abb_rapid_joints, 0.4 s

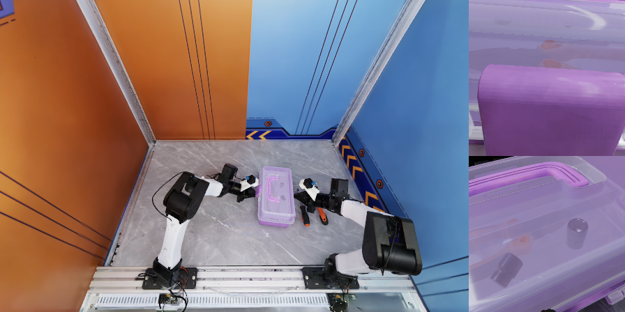R joints -11 84 34 -7 -57 -50, 306 -219 97, 45 77 -45, 86 -52 -4, 0. L joints -29 125 68 12 61 37, 337 -48 52, -12 -93 -36, -99 10 6, 0. Camera -126 57 880, 65 0 -76, 0 -100 0
T_ROB_R: MoveAbsJ [-10.8,84.2,33.5,-6.8,-57.5,-49.9], vmax, fine, tool0;
T_ROB_R: g_MoveTo 0.0;
T_ROB_L: MoveAbsJ [-29.3,125.2,68.3,12.0,60.7,37.1], vmax, fine, tool0;
T_ROB_L: g_MoveTo 0.0;

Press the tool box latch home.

T_ROB_R: MoveAbsJ [-10.9,83.8,34.1,-8.0,-58.3,-52.6], vmax, fine, tool0;
T_ROB_R: g_MoveTo 0.5;
T_ROB_L: MoveAbsJ [-31.4,125.0,68.6,16.0,59.4,36.1], vmax, fine, tool0;
T_ROB_L: g_MoveTo 0.3;
